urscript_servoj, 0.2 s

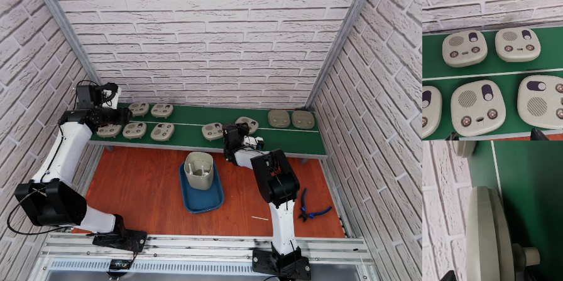R joints 30 122 74 22 44 110, 533 -140 119, 90 -29 -33, -30 13 -94, 51. L joints 12 83 83 -41 9 8, 412 360 288, 75 -1 -67, -1 -100 0, 52. Camera -106 -87 877, 58 10 -80, 14 -99 -2
servoj([0.5215, 2.1297, 1.2937, 0.3831, 0.7761, 1.9280]) # right
rq_move(115) # right
servoj([0.2143, 1.4495, 1.4467, -0.7226, 0.1592, 0.1359]) # left
rq_move(114) # left

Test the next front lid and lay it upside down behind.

servoj([0.5156, 2.1319, 1.3198, 0.3796, 0.7491, 1.9121]) # right
rq_move(116) # right
rq_move(113) # left
